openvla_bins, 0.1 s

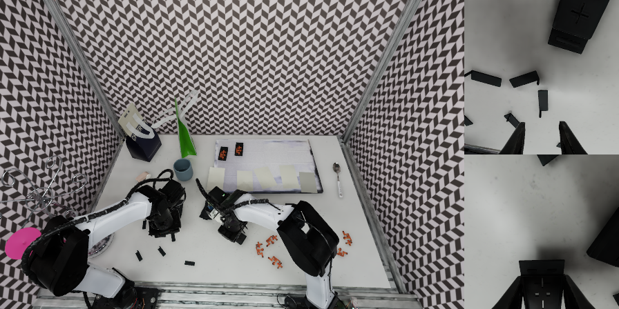R 3 291 868, -2 61 79, 57 -65 51, 38. L -226 283 849, 1 65 76, 96 -23 18, 37. Camera 881, -2 -64 -77

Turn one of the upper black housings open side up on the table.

128 128 128 128 128 128 95 128 128 128 128 128 128 97
